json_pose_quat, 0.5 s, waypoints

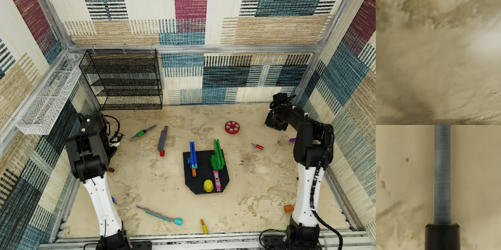R 543 -396 44, 41 -23 -88, -50 -87 0, 19. L 362 440 31, -25 9 -96, -32 -95 -1, 12. Camera -147 70 872, 65 -2 -76, -4 -100 -1
{"right": {"position": [0.543, -0.396, 0.044], "rotation": [0.062, 0.937, -0.252, 0.236], "gripper": 0.019}, "left": {"position": [0.362, 0.440, 0.031], "rotation": [0.026, -0.978, 0.162, 0.131], "gripper": 0.012}}

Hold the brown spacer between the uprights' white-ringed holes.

{"right": {"position": [0.522, -0.381, 0.082], "rotation": [0.048, 0.981, -0.072, 0.171], "gripper": 0.004}, "left": {"position": [0.386, 0.419, 0.074], "rotation": [0.087, -0.984, 0.122, 0.099], "gripper": 0.000}}
